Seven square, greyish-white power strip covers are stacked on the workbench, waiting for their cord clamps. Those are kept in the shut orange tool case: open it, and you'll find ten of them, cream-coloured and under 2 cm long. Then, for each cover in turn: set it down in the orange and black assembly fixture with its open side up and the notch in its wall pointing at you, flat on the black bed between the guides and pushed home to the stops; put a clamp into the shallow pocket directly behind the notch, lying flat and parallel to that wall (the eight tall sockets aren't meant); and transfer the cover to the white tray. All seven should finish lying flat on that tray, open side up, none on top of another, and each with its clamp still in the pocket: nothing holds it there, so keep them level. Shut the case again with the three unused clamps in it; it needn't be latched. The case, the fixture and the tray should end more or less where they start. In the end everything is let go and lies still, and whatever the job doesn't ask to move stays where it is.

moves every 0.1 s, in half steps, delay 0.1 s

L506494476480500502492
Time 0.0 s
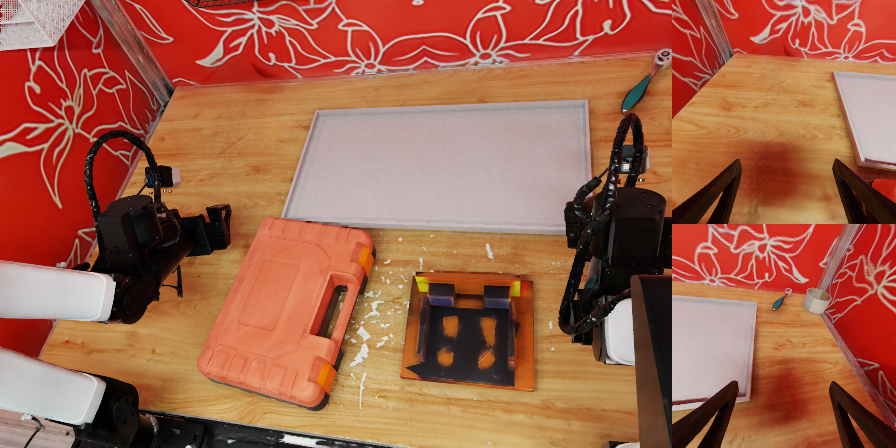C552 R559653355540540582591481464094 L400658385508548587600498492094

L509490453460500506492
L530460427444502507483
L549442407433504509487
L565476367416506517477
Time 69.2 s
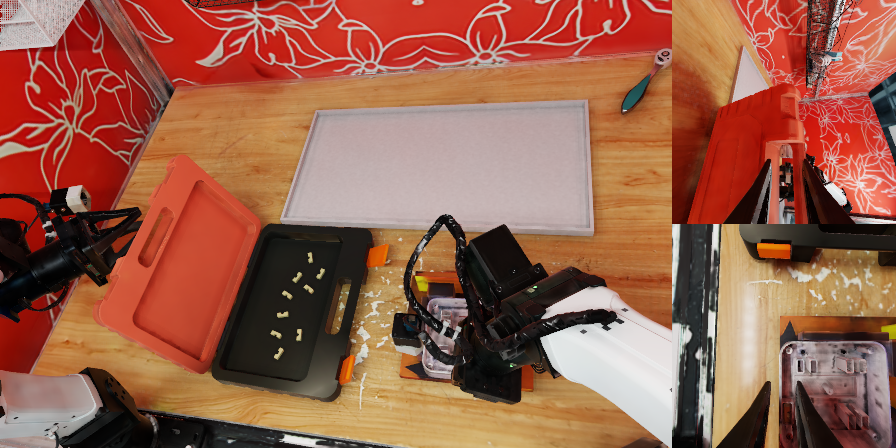C552 R496667310454588510519498598027 L398627359583513554518402495031

R498506490497496505500
R498506490497498505500
R500506490
R500504492
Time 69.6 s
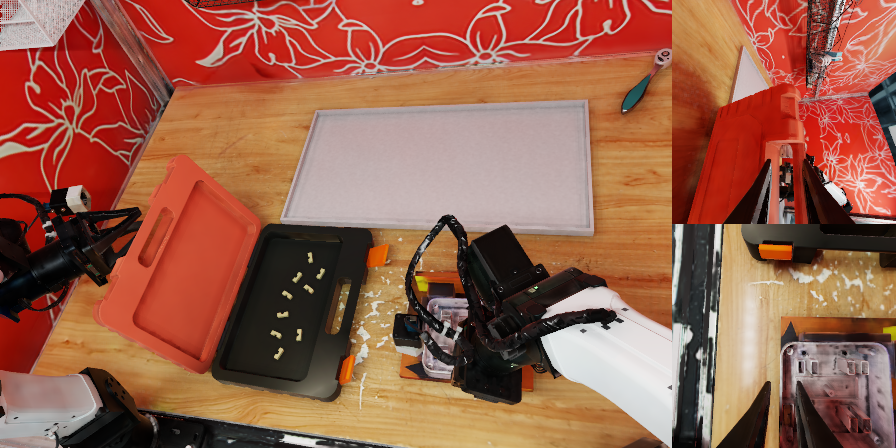C552 R496667309452587510519499598027 L398627359583513554518402495031

R499502496
hold
hold
hold
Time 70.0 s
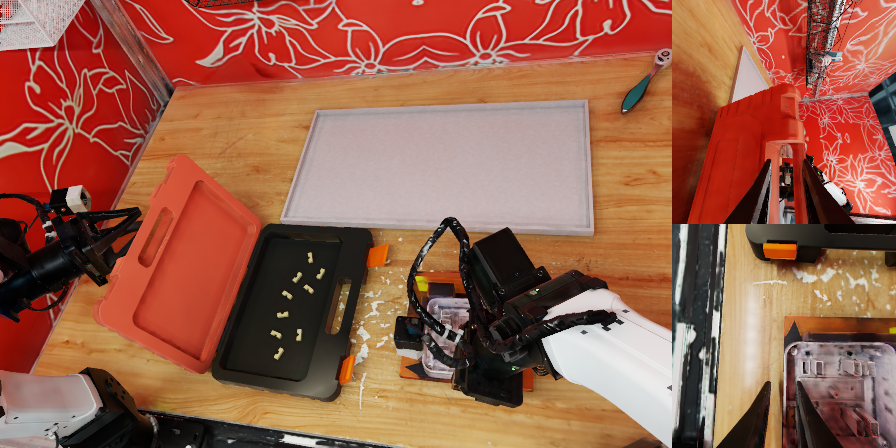C552 R496667308452587509518500598027 L398627359583513554518402495031

R502500500500500500483
R500500500500500500483
R502502498500500500481
R502502498500500498489
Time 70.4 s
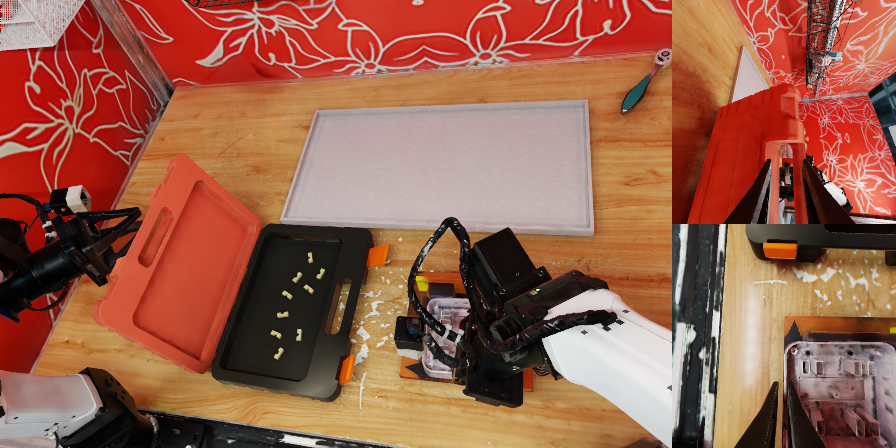C552 R496668308451587509518500598007 L398627359583513554518402495031

R503500493
R504498491498500498500
R504492487495502497500
R505486483495502497499
R504476477493502495499
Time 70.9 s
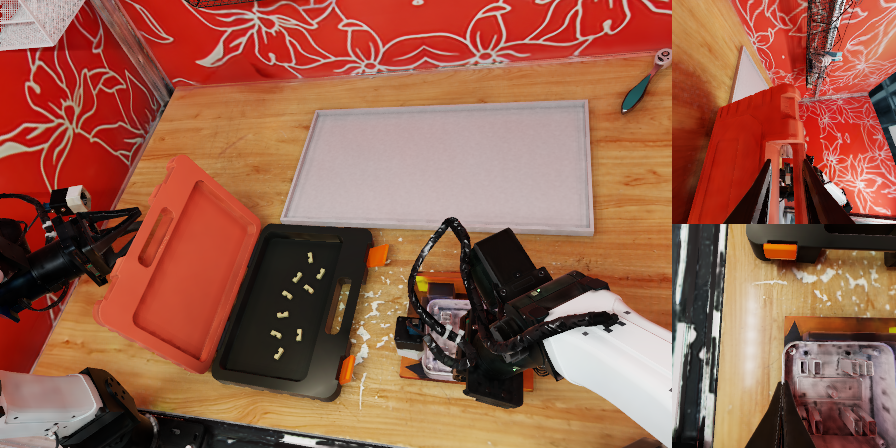C552 R496667308451587509518500598002 L398627359583513554518402495031

R503466473493502495499
R503454475495502495499
R503446483
R503442495
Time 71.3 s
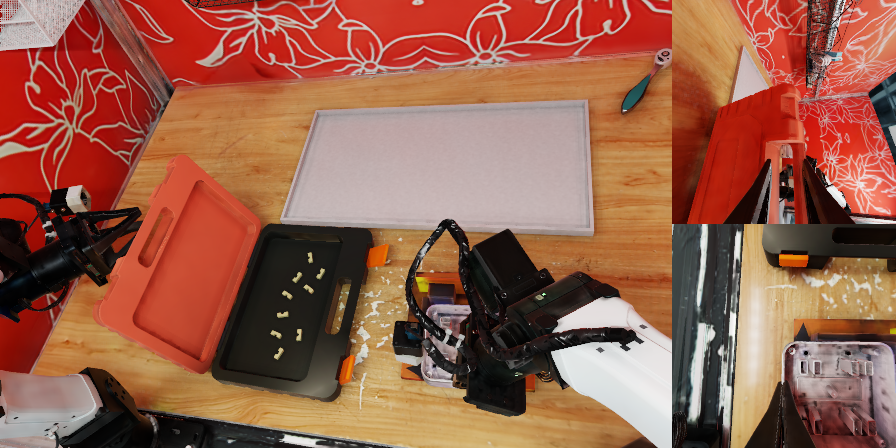C552 R496663305451587507518502598002 L398627359583513554518402495031

R502442502499504496499
R505450526504512497499
R507456546505522497499
R518466590508552498499
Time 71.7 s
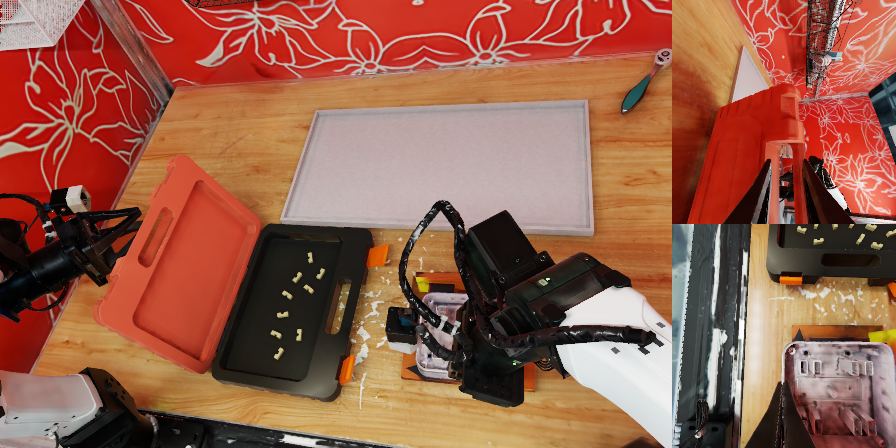C552 R495655306451587508519501598002 L398627359583513554518402495031

R528474629506578499499
R539480664506598499499
R541478686510608498499
R548476701512612500499
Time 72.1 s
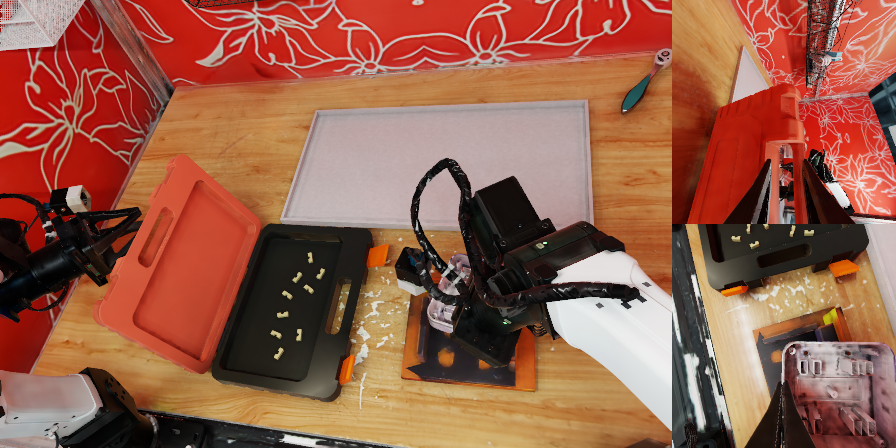C552 R499655321458588521552504586002 L398627359583513554518402495031

R553474706514614499499
R563476704514616497499
R570476698511616496499
R577476693511614494499
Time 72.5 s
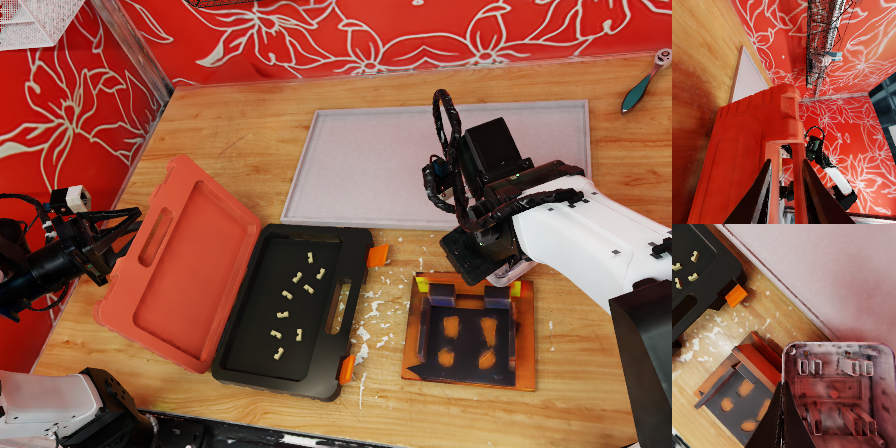C552 R506656348477590537588503548002 L398627359583513554518402495031

R582478690511612494499
R581482674511602492499
R577488654509592492499
R565494622505562493499
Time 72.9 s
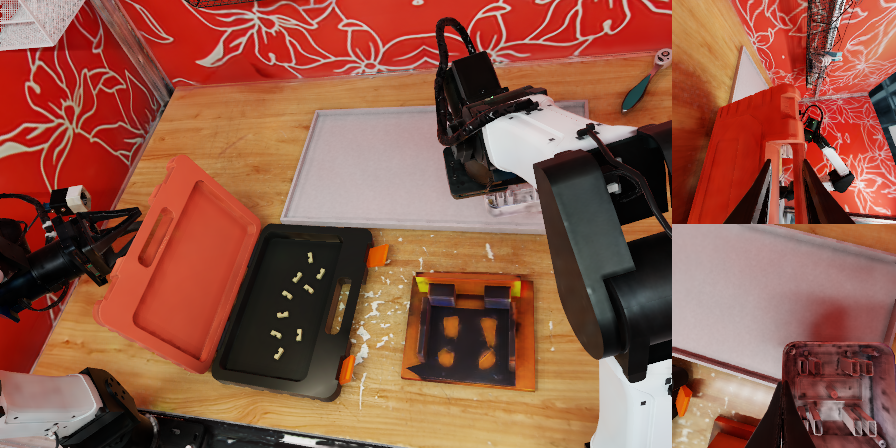C552 R515655378499589545600501500002 L398627359583513554518402495031

R554500599503536495499
R553506581503518493499
R552512579503510493499
R550516580501506494499
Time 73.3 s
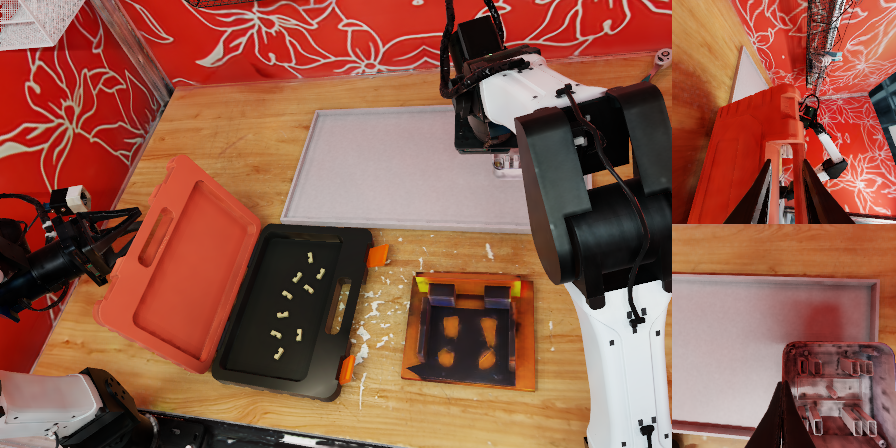C552 R522657395507589545598502482002 L398627359583513554518402495031

R547518582501504494499
R541512573503504493499
R537508564505504493499
R524500538505502493499
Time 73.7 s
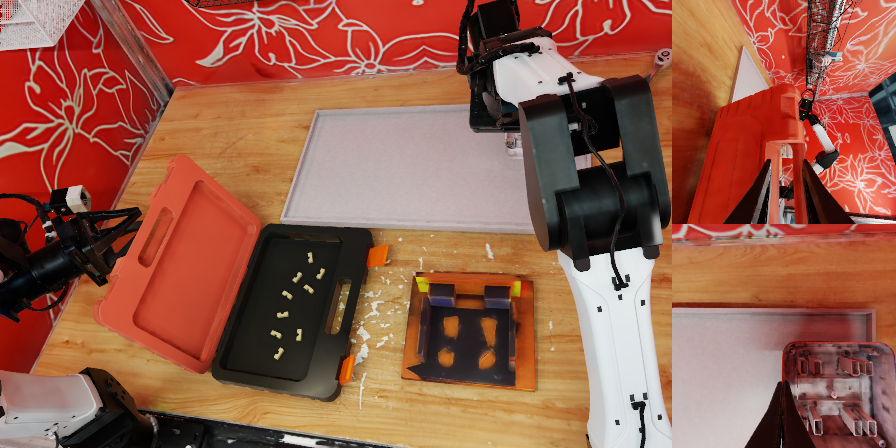C552 R529661407509589546598501479002 L398627359583513554518402495031

R515494524503502493499
R508492511503502493499
R507490513503502495499
R506492511503502495499
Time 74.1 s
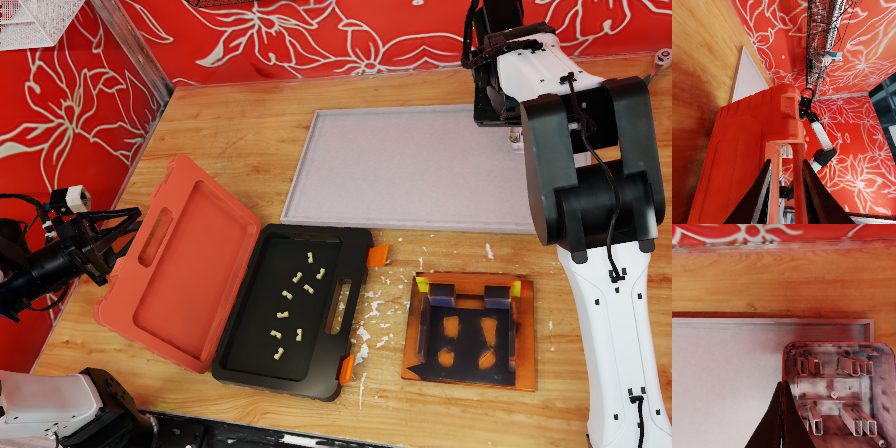C552 R530662410509588546598501479002 L398627359583513554518402495031

R508492511503502495499
R508494509503502495499
R507498507501502494499
R507500505
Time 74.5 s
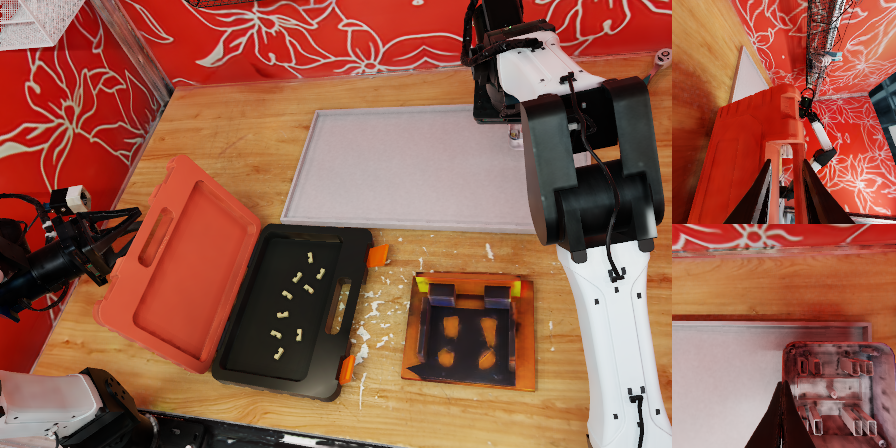C552 R530661411509588547598501479002 L398627359583513554518402495031

R505500503
hold
hold
hold
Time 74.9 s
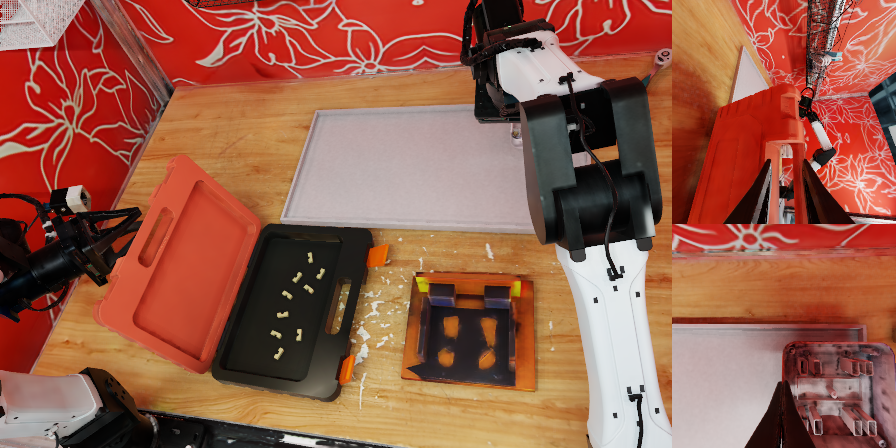C552 R531661411512588547598499478002 L398627359583513554518402495031

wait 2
R499512504503498504499
R497526507503498505499
R497538507
R496550503
